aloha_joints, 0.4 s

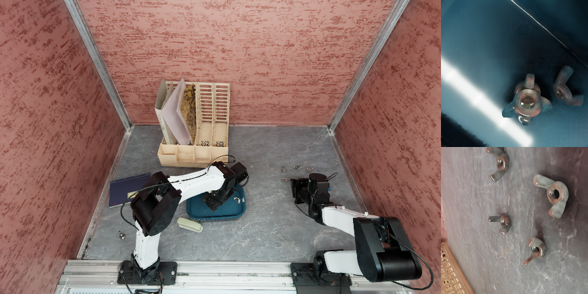R joints 4 77 20 21 -6 86, 338 -266 68, 79 15 -59, -58 -11 -81, 13. L joints -48 110 79 -61 -11 -93, 252 70 62, 11 16 -98, 70 -72 -3, 56. Camera -135 51 896, 63 0 -78, 1 -100 0
[-0.840, 1.921, 1.380, -1.069, -0.194, -1.618, 0.63, 0.065, 1.352, 0.350, 0.372, -0.111, 1.504, 0.15]

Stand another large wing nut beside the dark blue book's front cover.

[-0.837, 1.991, 1.331, -0.944, -0.197, -1.624, 0.59, 0.065, 1.352, 0.350, 0.372, -0.111, 1.504, 0.16]
